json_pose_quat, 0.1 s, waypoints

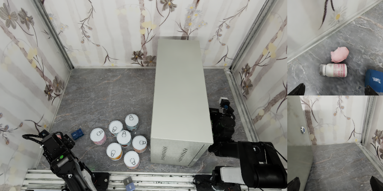R 355 -327 164, 99 -12 -8, -12 -99 -3, 94. L 146 469 84, 46 55 -70, 77 -64 -1, 78. Camera -118 14 926, 56 3 -83, 3 -100 -2
{"right": {"position": [0.355, -0.327, 0.164], "rotation": [0.030, 0.732, -0.053, 0.678], "gripper": 0.094}, "left": {"position": [0.146, 0.469, 0.084], "rotation": [0.167, -0.836, -0.388, -0.351], "gripper": 0.078}}

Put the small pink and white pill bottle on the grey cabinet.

{"left": {"position": [0.150, 0.473, 0.084], "rotation": [0.165, -0.836, -0.389, -0.351], "gripper": 0.077}}
